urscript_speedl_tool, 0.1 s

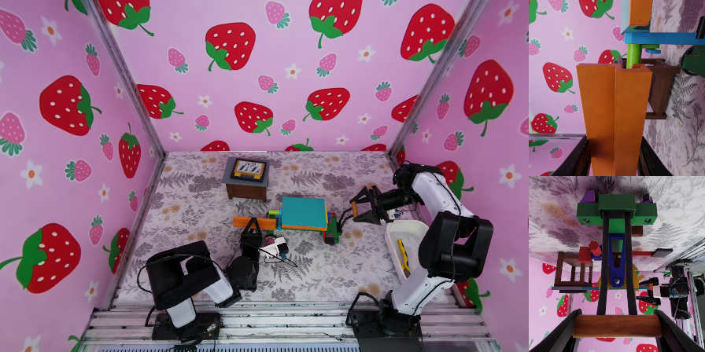R 300 706 431, -77 64 6, -8 0 -100, 68. L -40 729 391, 9 -1 100, 0 100 2, 41. Camera 885, -1 77 64, 100 1 0

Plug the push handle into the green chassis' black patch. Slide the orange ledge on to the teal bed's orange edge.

speedl(in_tool([0.024, -0.003, 0.023, -0.04, 0.04, -0.03]), a=5) # right
rq_move(182) # right
speedl(in_tool([0.000, 0.000, 0.000, 0.00, 0.00, 0.00]), a=5) # left
rq_move(255) # left
